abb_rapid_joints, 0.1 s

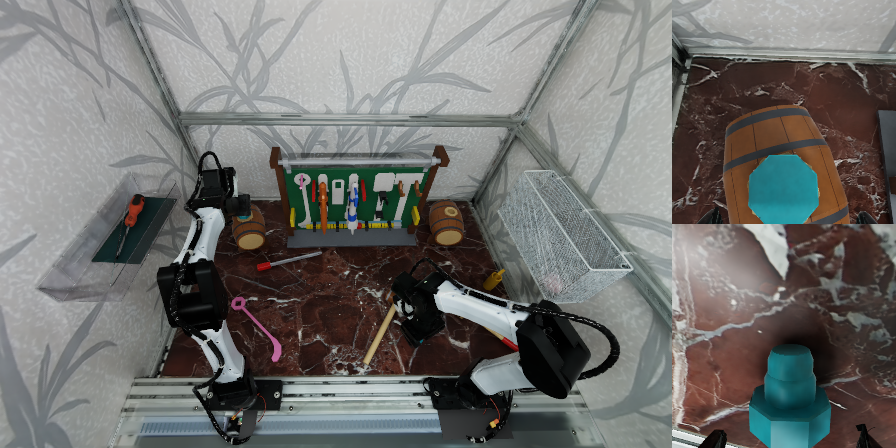R joints 37 83 47 -65 -2 9, 136 -191 47, -17 -9 -98, 49 -87 -1, 62. L joints 11 107 96 -33 5 5, 518 380 214, 71 4 -70, 5 -100 0, 60. Camera -116 67 883, 64 -1 -77, -1 -100 1
T_ROB_R: MoveAbsJ [37.4,83.1,47.2,-64.6,-2.2,8.5], vmax, fine, tool0;
T_ROB_R: g_MoveTo 61.8;
T_ROB_L: MoveAbsJ [10.7,106.9,96.2,-32.9,5.0,4.9], vmax, fine, tool0;
T_ROB_L: g_MoveTo 60.3;

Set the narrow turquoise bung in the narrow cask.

T_ROB_R: MoveAbsJ [38.4,83.8,45.0,-60.2,-1.1,9.7], vmax, fine, tool0;
T_ROB_R: g_MoveTo 59.9;
T_ROB_L: g_MoveTo 60.8;
